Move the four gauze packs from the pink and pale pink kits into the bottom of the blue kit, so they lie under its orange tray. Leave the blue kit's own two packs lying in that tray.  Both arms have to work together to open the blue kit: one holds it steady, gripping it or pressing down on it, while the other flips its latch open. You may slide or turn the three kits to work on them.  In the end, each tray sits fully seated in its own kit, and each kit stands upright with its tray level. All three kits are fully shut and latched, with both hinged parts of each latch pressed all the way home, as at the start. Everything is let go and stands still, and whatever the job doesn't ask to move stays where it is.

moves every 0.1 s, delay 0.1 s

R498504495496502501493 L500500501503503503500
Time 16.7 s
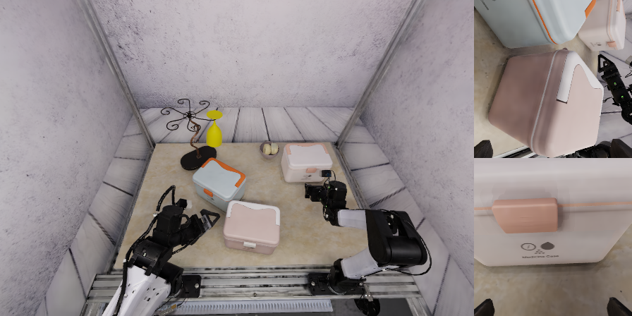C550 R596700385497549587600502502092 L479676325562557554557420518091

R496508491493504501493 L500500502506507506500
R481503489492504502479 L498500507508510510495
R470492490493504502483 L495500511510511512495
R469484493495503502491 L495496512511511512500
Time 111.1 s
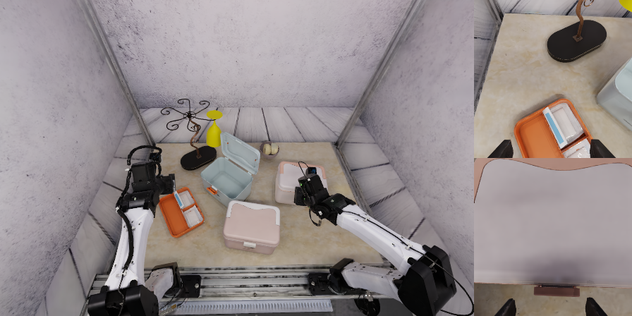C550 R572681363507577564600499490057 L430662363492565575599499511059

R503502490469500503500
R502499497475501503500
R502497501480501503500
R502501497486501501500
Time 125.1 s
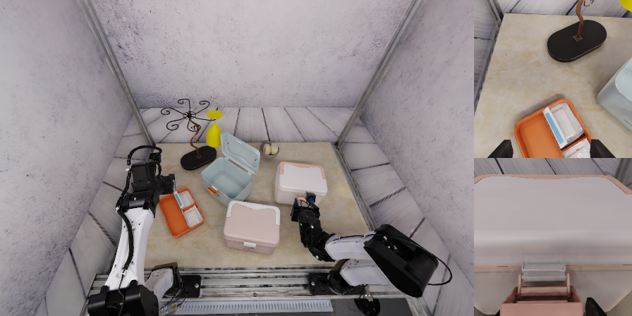C550 R574695361514527595599499486057 L430662363492565575599499511059

R496492503503498500500
R500497498499500497500
R504503492495501495500
R503499485492500495500
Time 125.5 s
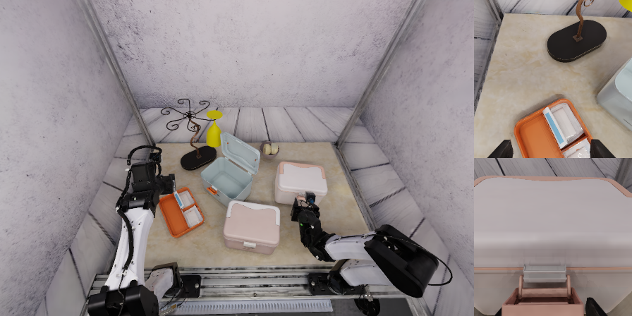C550 R574694360514527595599497486057 L430662363492565575599499511059

R501494479490499495500
R498493483484499499500
R499497488478499501500
R501504492472500502500
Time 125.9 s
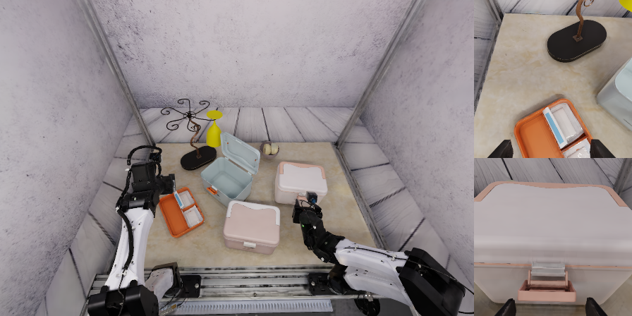C550 R573687357512533594599497489057 L430662363492565575599499511059

R501510492468499502500
R502511491467499503500
R501509491467499504500
R501510489466498504500
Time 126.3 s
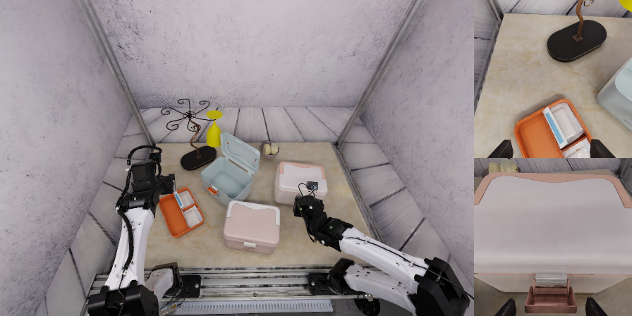C550 R573684358511555583599498488057 L430662363492565575599499511059

R500509489466498505500
R500507488466499505500
R499505487467499505500
R499502488468499505500
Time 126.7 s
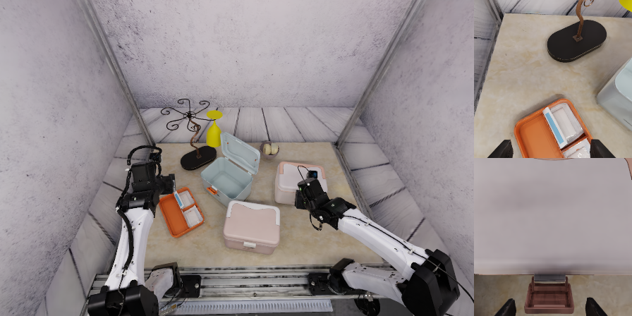C550 R573682360509576564599498489057 L430662363492565575599499511059

R500500490468500506500
R500498496474501505500
R500496500480501504500
R499500495486500503500
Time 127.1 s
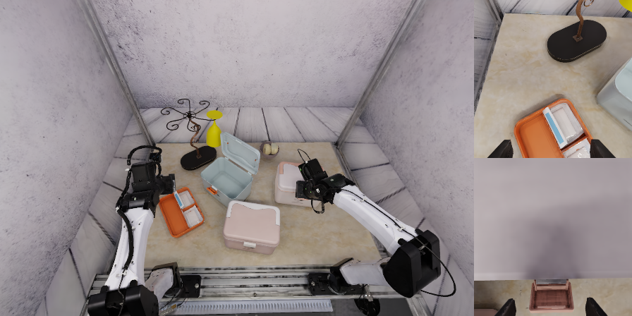C550 R573680363507589545599499486057 L430662363492565575599499511059

R500502491490499502500
R500503489493499501500
R499502491494499501500
R499501494496499501500
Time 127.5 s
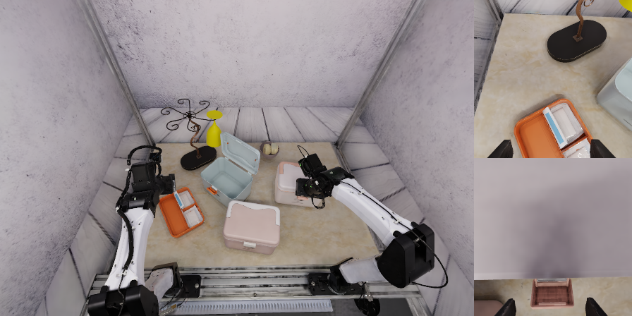C550 R573680362506591541599500486057 L430662363492565575599499511059

R499501495496499501500
R500500497
hold
hold
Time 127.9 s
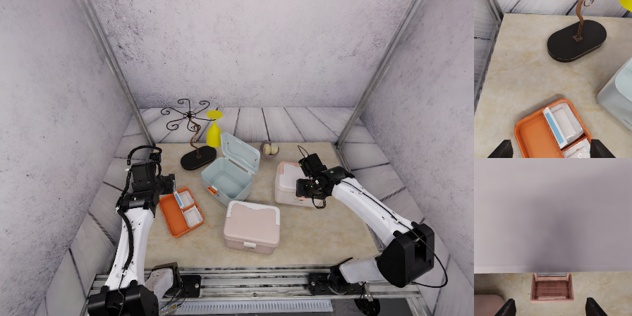C550 R573680361505592538599500487057 L430662363492565575599499511059

hold
hold
hold
hold
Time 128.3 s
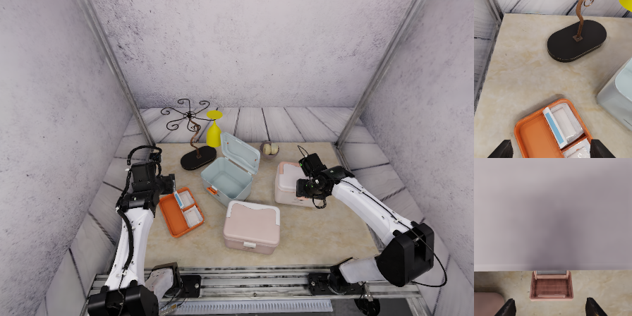C550 R573680361505593537599500487057 L430662363492565575599499511060

R499505504502499500496
R499510508503498501500
R499514508502498501500
R500517506
R499516504
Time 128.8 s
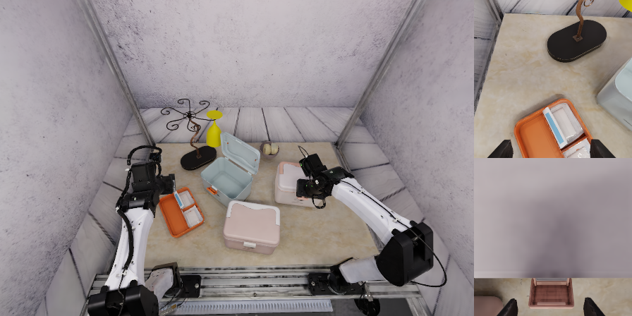C550 R573682362504592538599500488054 L430662363492565575599499511059

R499515504
R499514503
R501513504500500500495
R501513505500500499495
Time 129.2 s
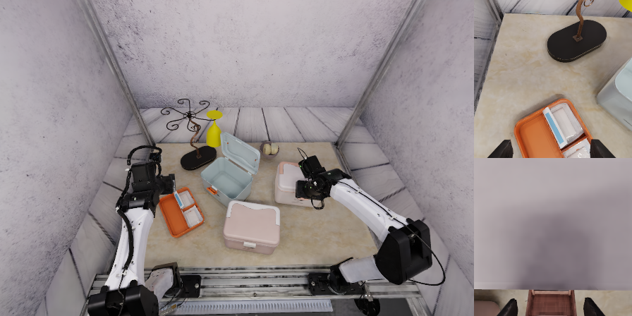C550 R573686363504593538599500489051 L430662363492565575599499511059

R501511505500500499494
R501508503500500500494
R501506501500500500494
R501505500
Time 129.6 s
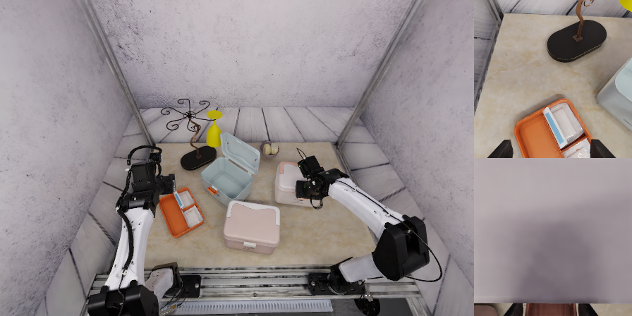C550 R574687364504593537599500488044 L430662363492565575599499511059

R500505500
R500505500
R500504500
R500503501
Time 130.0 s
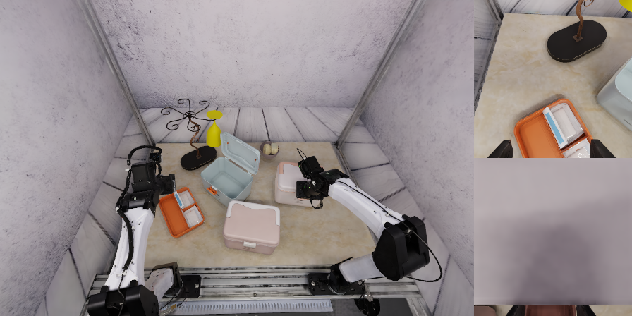C550 R574688364504593537599500489043 L430662363492565575599499511060

hold
hold
R500500501501500500495
R500500501501500500495
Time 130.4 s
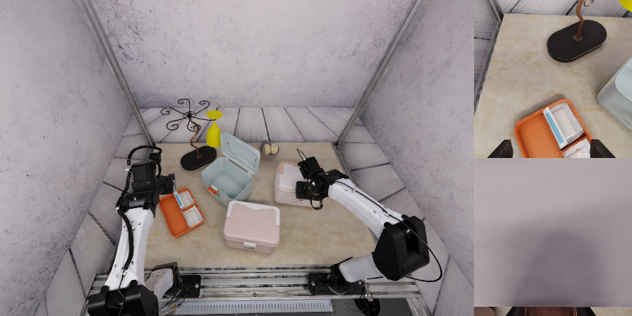C550 R574688364504593537599500489041 L430662363492565575599499511060

R500499501501500500495
R500498501501500500495
R500498501501500500495
hold
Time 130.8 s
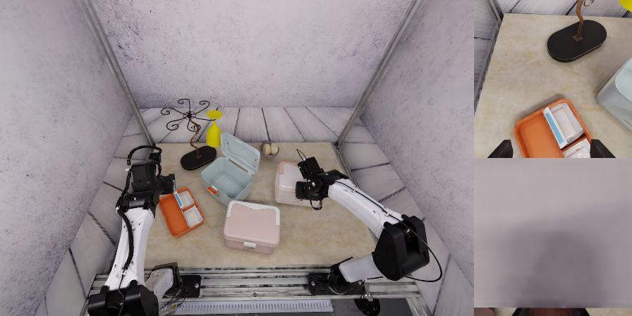C550 R574689364504593537599500489034 L430662363492565575599499511060

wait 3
R500500502
R499501502
R500503501
R500505501
R500504500
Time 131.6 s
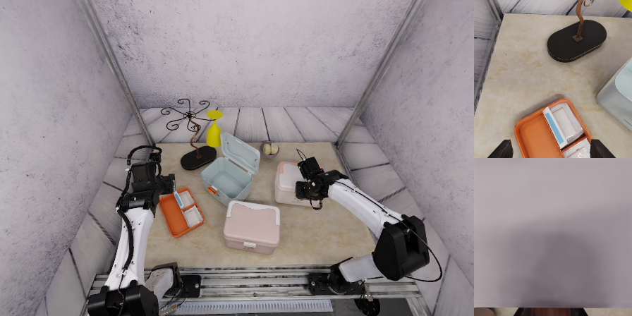C550 R574689364504593537599500489033 L430662363492565575599499511060

R500502500
hold
hold
R500501500500500500495
R500501500500500500495
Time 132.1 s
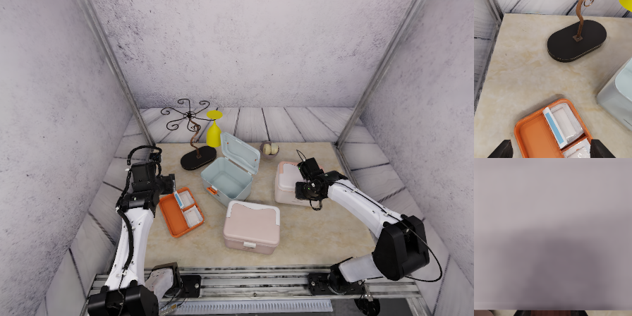C550 R574689364504593538599500489031 L430662363492565575599499511060

R500501500500500500495
R500501499500500499495
R501501499500500499495
R501501499500500500508
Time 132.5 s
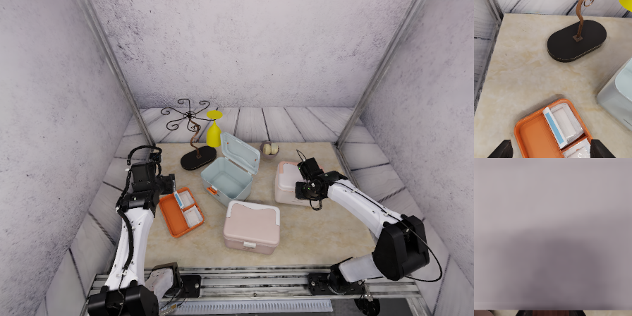C550 R574689364504593538599500489031 L430662363492565575599499511060

hold
hold
hold
hold
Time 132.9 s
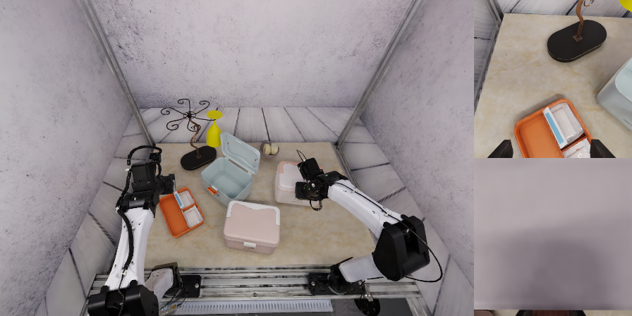C550 R574689364504592538599500489031 L430662363492565575599499511060

R501500496497500499500
R502498492495500498500
R503489491494500498500
R504479490492500498500
R504468493490499499500
R504460497490499499500
R504457503491499500500
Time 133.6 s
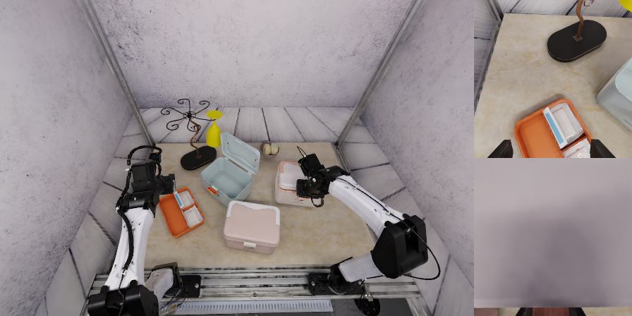C550 R574682364505594533599499489031 L430662363492565575599499511060

R504456507492499500500
R504457513494500500500
R504458516495500500500
R503464519498500501500
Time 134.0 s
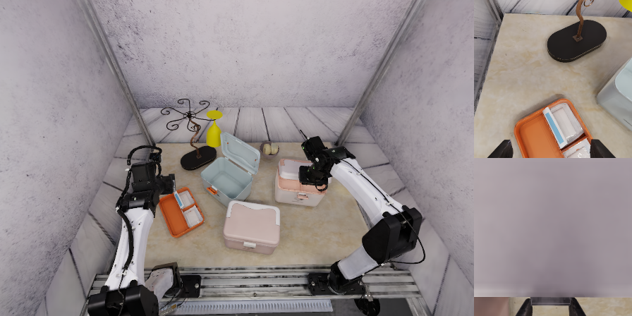C550 R574668372504596529599499489031 L430662363492565575599499511060

R503469520500500501500
R502480510
R501488503
R501493497
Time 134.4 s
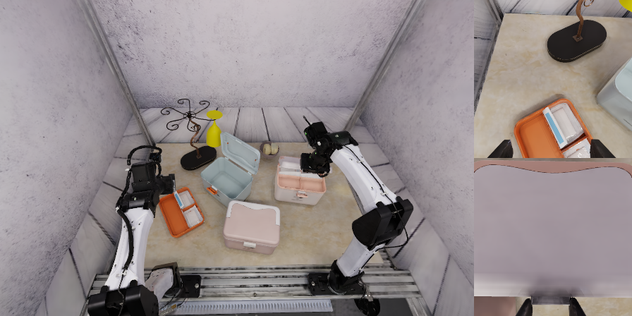C550 R575663377504595530599500488031 L430662363492565575599499511060

R500494497
R500494497
R500495497
R500496497
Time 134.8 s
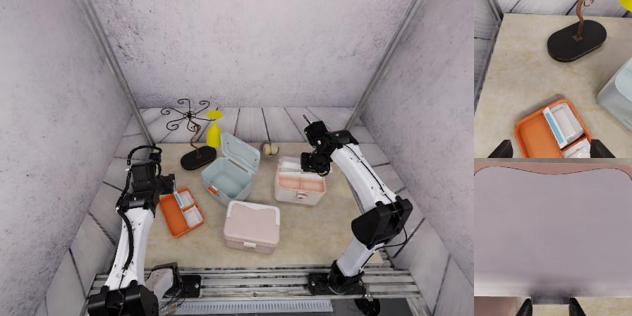C550 R575662377504596529599500489031 L430662363492565575599499511060

R500497498
hold
hold
hold
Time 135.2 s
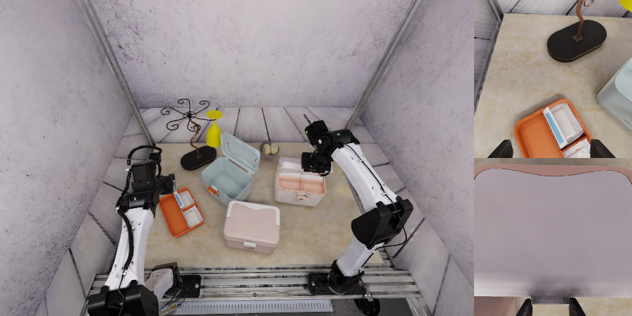C550 R575661376504596529599500489031 L430662363492565575599499511060

R500500500501500500515
R500500500501500500515
R500500500500501500510
hold
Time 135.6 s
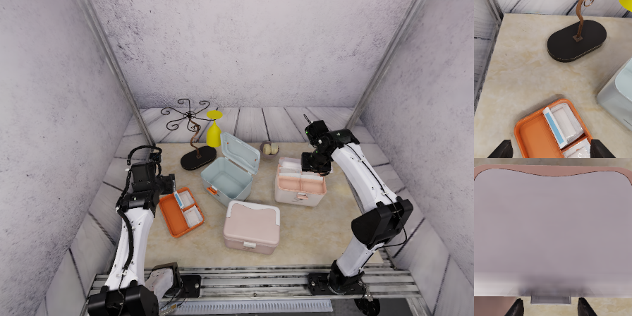C550 R575661376504596529599499489045 L430662363492565575599499511060

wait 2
R500497500502501500500
R500494499504502500500
R498491495511502499500
R497489490517503499500
R496497486523502498500
R496502489527502498500
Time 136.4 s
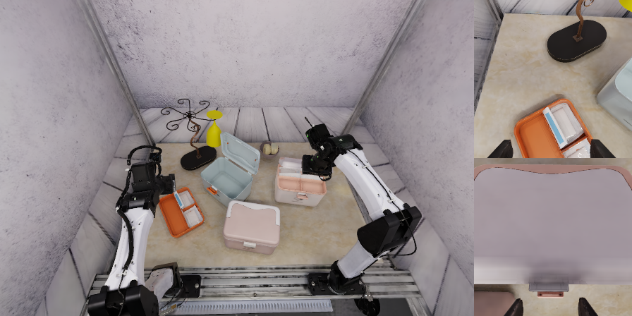C550 R574661370504591541599500489046 L430662363492565575599499511060

R497513497530502497500
R497516505531502497500
R496517515533502498500
R496515522535503499500
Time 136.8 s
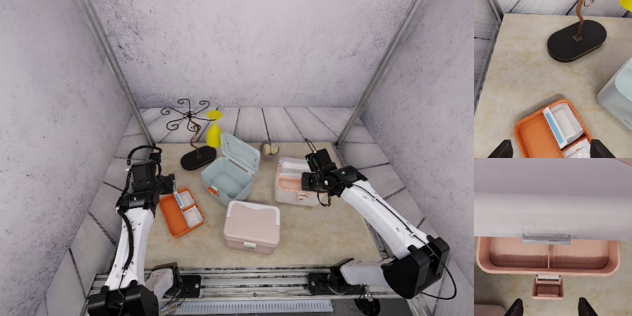C550 R574670364507581558600499491046 L430662363492565575599499511060

R497505535535502499500
R497496544533500500500
R501491553528500499500
R505495554523500498500
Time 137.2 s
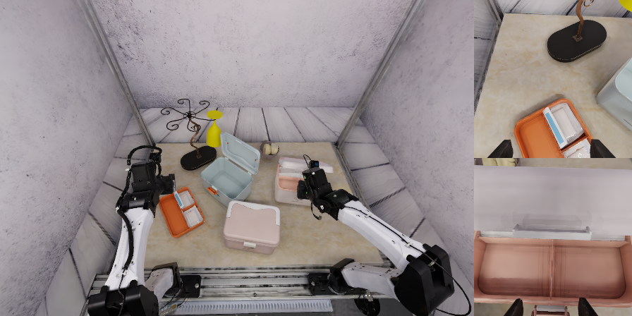C550 R574676372506564577600501491046 L430662363492565575599499511060

R508492543515501496500
R506486529510500496500
R503473525507499498500
R502465529506499499500
